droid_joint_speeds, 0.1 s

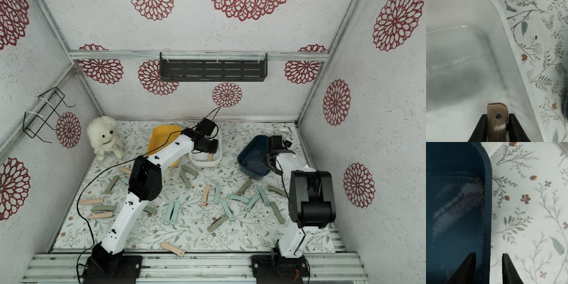R joints -2 102 63 -30 14 36, 403 -353 65, 42 -26 -87, -63 -77 -7, 31. L joints -35 149 136 -45 0 -19, 506 -62 63, 42 -35 -84, -34 -92 21, 22. Camera -125 -53 879, 64 -1 -77, -1 -100 1

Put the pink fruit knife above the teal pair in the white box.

[0.00, -0.01, 0.00, -0.02, 0.01, 0.01, 0.67, 0.00, 0.02, -0.06, 0.09, 0.00, 0.00, 1.00]
